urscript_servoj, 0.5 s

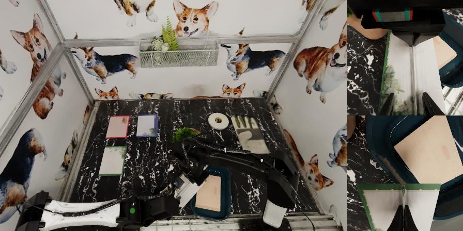R joints 57 104 84 -71 0 105, 174 -19 114, -1 -1 -100, -72 -70 2, 2. L joints -84 53 31 -27 -28 -27, 108 61 126, 53 -50 -69, -71 -70 -4, 41. Camera -121 66 894, 64 -1 -77, -2 -100 -1
servoj([0.9972, 1.8144, 1.4721, -1.2357, 0.0003, 1.8311]) # right
rq_move(248) # right
servoj([-1.4696, 0.9329, 0.5332, -0.4782, -0.4932, -0.4701]) # left
rq_move(143) # left

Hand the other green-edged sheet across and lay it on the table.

servoj([0.9968, 1.8105, 1.4716, -1.2322, 0.0014, 1.8263]) # right
rq_move(255) # right
servoj([-1.4289, 1.0655, 0.4556, -0.1963, -0.4673, -0.4359]) # left
rq_move(172) # left
